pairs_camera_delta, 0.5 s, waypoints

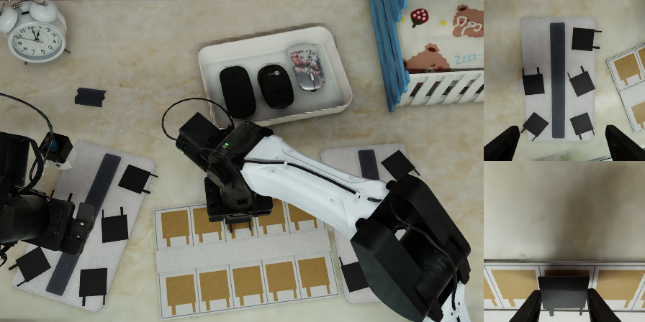R -8 83 875, -3 38 92, 99 -10 7, 43. L -270 81 758, 9 8 99, 96 27 -11, 86. Camera 868, 1 -39 -92

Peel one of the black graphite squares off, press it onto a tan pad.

R: position x=+3 y=+8 z=+9 rotation rx=-1.1 ry=+1.8 rz=-0.9 grip=-7 | L: position x=-47 y=+29 z=+32 rotation rx=-2.4 ry=-2.8 rz=+21.8 grip=-19
